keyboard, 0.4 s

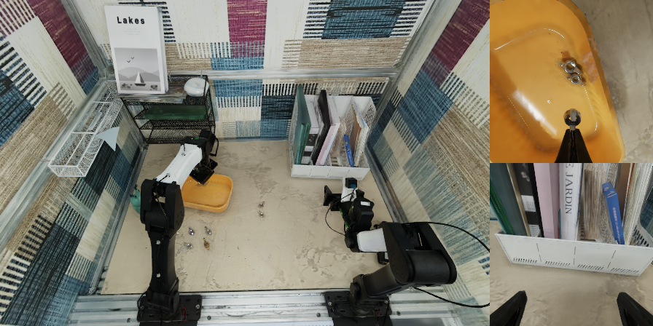R 358 781 490, 0 22 97, 100 -3 1, 89. L -176 795 551, -7 99 15, 56 -8 82, 3. Camera 891, -1 78 62, 100 1 0

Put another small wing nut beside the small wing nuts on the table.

L> d88 f1 s37 k2 e22 j2 x3
